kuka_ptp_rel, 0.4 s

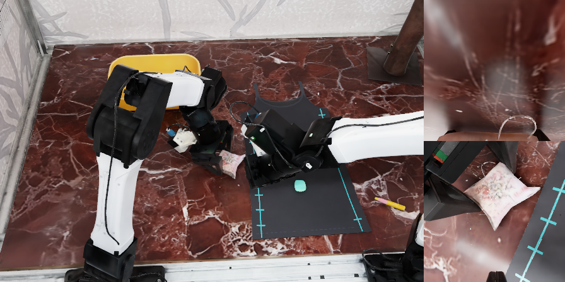R joints 60 92 54 -22 6 39, 209 14 71, 34 38 -86, 37 -90 -25, 1. L joints -29 115 74 -47 22 -96, 290 72 14, -15 -35 -92, 92 -40 0, 60. Camera -315 130 883, 61 -3 -79, -5 -100 0

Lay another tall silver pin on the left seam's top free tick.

R: PTP_REL {A1 0.24, A2 4.16, A3 7.06, A4 -13.81, A5 -4.67, A6 11.45}
R: GRIP(0.0)
L: PTP_REL {A1 -0.21, A2 -0.11, A3 -0.16, A4 0.14, A5 -0.01, A6 -0.22}
L: GRIP(41.9)
